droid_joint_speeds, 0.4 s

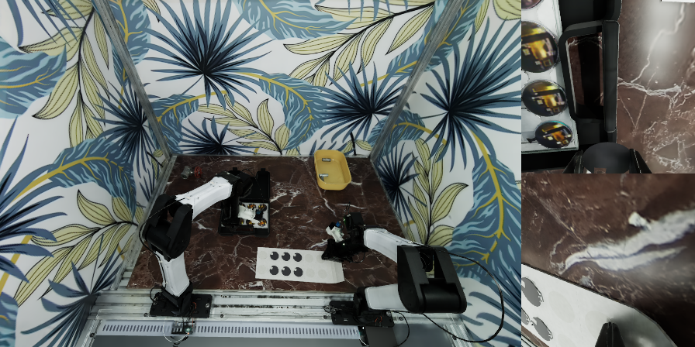R joints 2 79 30 -37 -30 5, 185 -211 14, 2 50 -87, -2 -87 -50, 0. L joints -28 103 78 -70 1 61, 271 155 83, -10 3 -99, -99 0 10, 33. Camera -145 32 870, 66 2 -75, 4 -100 1

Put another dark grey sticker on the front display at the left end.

[0.00, -0.01, -0.01, 0.00, 0.00, 0.02, 1.00, 0.28, 0.20, -0.08, 0.38, -0.03, 0.22, 0.70]
